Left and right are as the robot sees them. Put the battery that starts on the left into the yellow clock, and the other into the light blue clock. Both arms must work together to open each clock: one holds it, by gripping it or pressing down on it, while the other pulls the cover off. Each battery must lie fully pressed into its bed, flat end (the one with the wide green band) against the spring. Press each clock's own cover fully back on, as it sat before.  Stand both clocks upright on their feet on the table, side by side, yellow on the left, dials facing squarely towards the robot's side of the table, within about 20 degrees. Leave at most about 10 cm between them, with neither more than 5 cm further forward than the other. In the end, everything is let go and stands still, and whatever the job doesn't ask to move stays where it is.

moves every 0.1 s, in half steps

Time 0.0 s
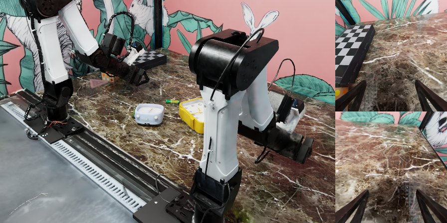C531 R588637431564560549566492425094 L473636542554556563572508431094

R475484509500494500500 L519494486508514497500
R451470518502488501500 L535486474516526494500
R451468518502488501500 L537486475516526494500
R445466516502488501500 L547478472521532492500
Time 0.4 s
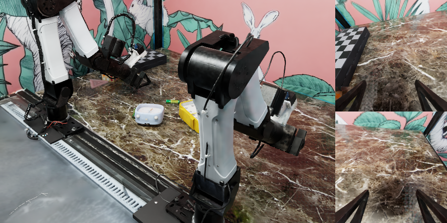C531 R582632434561558555571492430094 L476636539559554560566510425094

R439476511498490504500 L554468471527538488500
R449484508498492506500 L546470474524532491500
R444484509498492504500 L552468470524536489500
R440488509496492505500 L557462468528538486500
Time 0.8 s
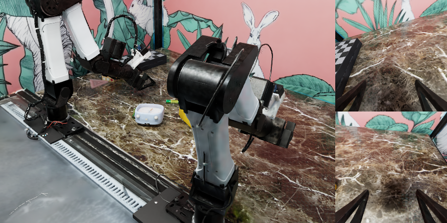C531 R573628437555558560576494436094 L482634535570547554554515417094

R449488508497494503500 L547470472523532488500
R446486509499494502500 L549468467525536487500
R443488510499494502500 L553462464528540486500
R452490510 L546468470524532489500
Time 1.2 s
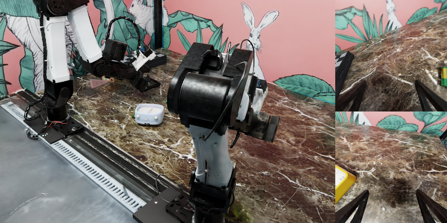C531 R562626441549559564582494442094 L489632530580540546541521411094

R449490513502494501500 L549466467525536487500
R444492515500494500500 L554460465528540486500
R451492512 L548464470525534487500
R449488513502496501500 L553458468528536486500
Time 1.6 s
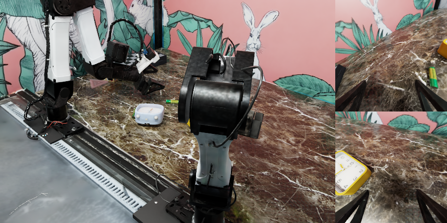C531 R553627443544560567586494449094 L493632526586535537529527408094

R447484517504496500500 L559452464529540482500
R454484517504496500500 L551458472526534485500
R452480521507496499500 L553458468526536485500
R448476525507496499500 L555458463529540484500
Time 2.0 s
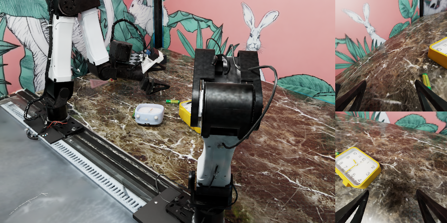C531 R543627445539560570589495455094 L501628521593527525514536408094

R455478524507496499500 L547464468523534486500
R451476527506496501500 L548466464525536487500
R449476528506496501500 L550464460528540486500
R454476526507496499500 L545468467523534486500
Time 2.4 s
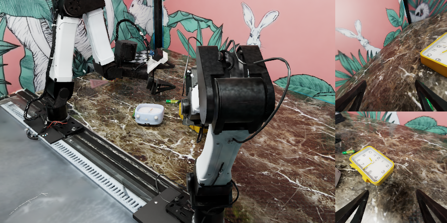C531 R533626449533560573592496462094 L508625517597521511501545411094

R450478526507496499500 L546470463525538487500
R446478529507496499500 L549470458525540487500
R455476529507496499500 L542472464523534488500
R449472533508496501500 L542474459523536488500
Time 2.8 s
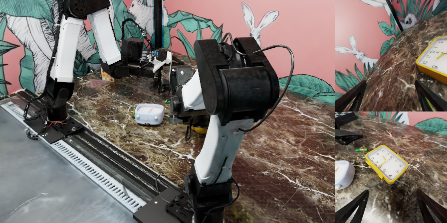C531 R523626452528560575595495469094 L514621513599515497489554417094

R445472533510494502500 L543478455524540491500
R451476529508496501500 L537482464520534493500
R446478529508494501500 L542484459520538493500
R439476535511494500500 L541490455522540494500
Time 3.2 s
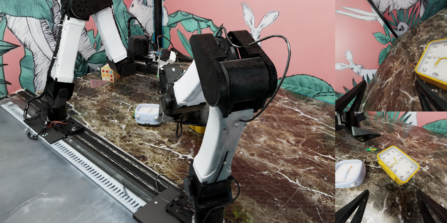C531 R514626455522560576597496475094 L520618508598512483480564426094

R449476533511496500500 L534496460517534496500
R444480535512494503500 L536494457519536495500
R440484538514494504500 L539492454521540496500
R428492541514490504500 L547490452524544495500
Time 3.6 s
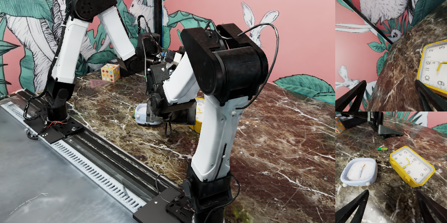C531 R504628458517561578598496482094 L527615503594510468471572438094

R432494541514490504500 L542492453522542494500
R445492537515492504500 L532500457519538497500
R465482531515498504500 L516510468510528502500
R468480528514498504500 L514510473507524503500
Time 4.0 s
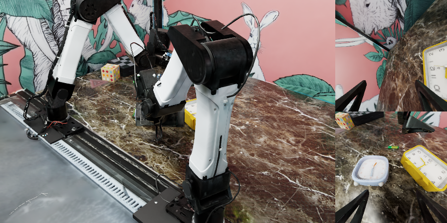C531 R497631460512560579599496488094 L533613499589511455465579450094

R468480528514498504500 L513508475506520502500
R468484528512498503500 L517504477506520501500
R471488522510498502500 L514504478506518501500
R475486522510498502500 L511504481506518501500
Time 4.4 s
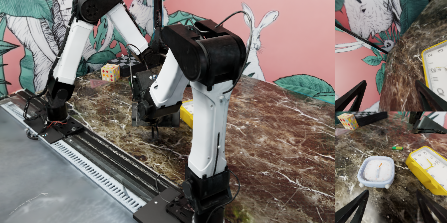C531 R493633462509559580600497491094 L535612497585513449462581456094

R476486520512498503500 L510504482504516502500
R476486520510498502500 L510504482504516502500
R476488520509498504500 L510504482504514502500
R479484519509498504500 L507506483502512501500
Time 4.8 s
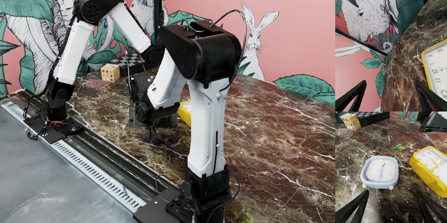C531 R491634463508558581600497492094 L537612495583514446461583461094

R483482519509500504500 L504508486499510502500
R485480515507500503500 L502508490499508502500
R485482515508500501500 L503506493499508502500
R486482513508500501500 L503502493499506502500
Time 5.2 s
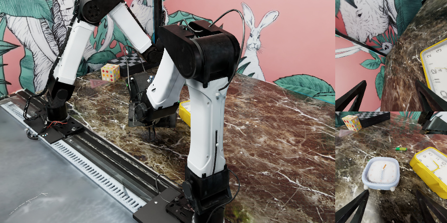C531 R490633464507557581600498492094 L537612495582514445460583462094

R488484512506500501500 L503502493497506501500
R493484510 L501502494497506501500
R499488508 L500502496
R501496503
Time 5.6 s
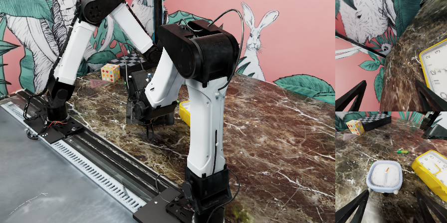C531 R489632465507556583600499492094 L537613494580514442458583462094

hold
hold
hold
hold
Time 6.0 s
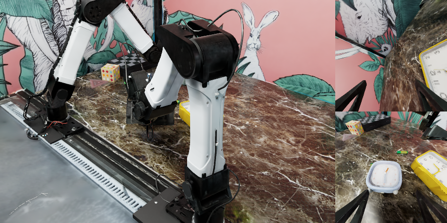C531 R489631465508555583600499492094 L537613494580514442458583462094

R488496497502502501500
R478492495502506501500
R468490493504508502500
R471492492502512501500
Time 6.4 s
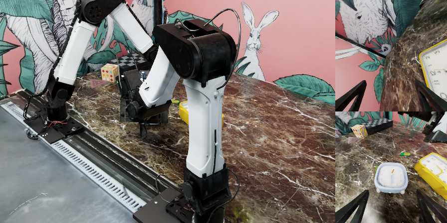C531 R484629465507552585600500492094 L537613494580514442458583462094

R491512501498512499500
R508528512496510498500
R518540519494508498500
R517536522497506501500
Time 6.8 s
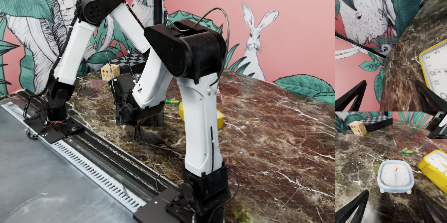C531 R482633466511554584599498489094 L537613494580514442458583462094

R514518523
R509508524
R506506522
R506508522
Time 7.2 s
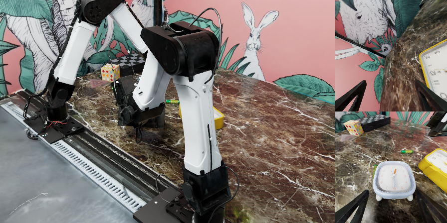C531 R483636469512553584599499486094 L537613494580514442458583462094

R507512520
R505512519
R503514519
R502512516
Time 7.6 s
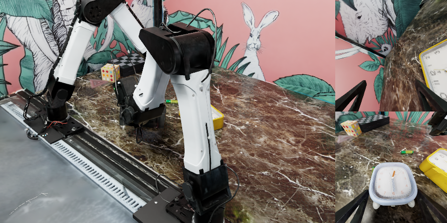C531 R484637472513553584599499485094 L537613494580514442458583462094

R502510512
R501506507
R502504505
R501504503
